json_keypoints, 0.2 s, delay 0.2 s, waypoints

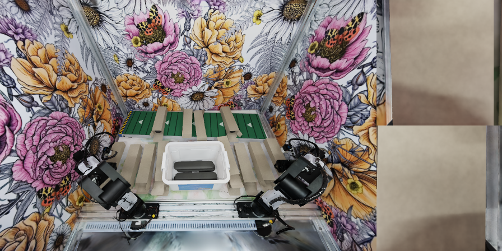R 210 -495 59, 45 1 -89, 0 -100 -2, 70. L 205 510 66, 40 7 -91, 0 -100 -8, 69. Camera -176 30 853, 67 2 -74, 0 -100 -3
{"right": {"points": [155.9, -496.3, 166.3, 210.0, -449.4, 59.9, 210.0, -539.8, 58.5]}, "left": {"points": [156.7, 501.3, 175.8, 204.5, 466.0, 62.6, 204.8, 554.3, 69.8]}}

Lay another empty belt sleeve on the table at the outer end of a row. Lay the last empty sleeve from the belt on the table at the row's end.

{"right": {"points": [154.3, -495.1, 166.8, 208.0, -451.3, 59.9, 207.6, -536.6, 58.9]}, "left": {"points": [155.7, 500.1, 174.9, 203.3, 465.9, 62.3, 204.0, 548.7, 68.0]}}
